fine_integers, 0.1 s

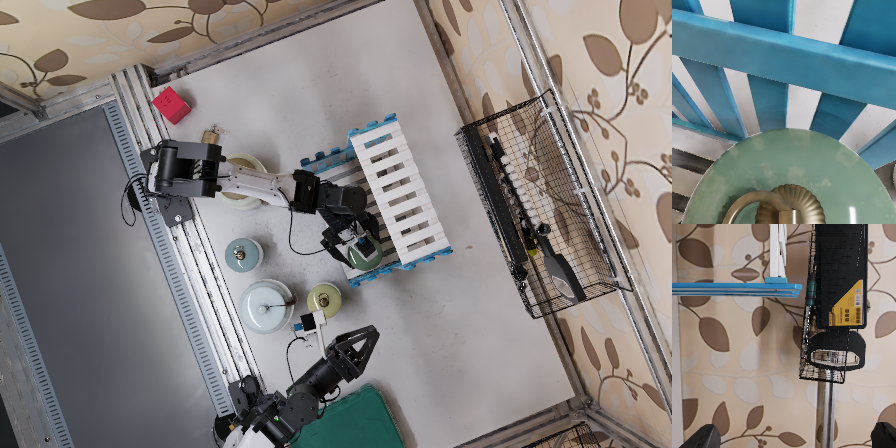R 331 -171 290, 94 34 -1, 1 1 100, 76. L 384 -19 89, 22 -79 -57, -95 -30 5, 80. Camera 326 3 1296, 2 5 -100, 93 -36 0
33087,-17074,29019,10275,14712,14447,7642,38397,-1903,8889,19181,-13797,9615,8013

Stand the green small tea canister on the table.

33075,-17080,29048,10296,14736,14433,7662,38391,-1818,10783,18639,-13931,10179,3919
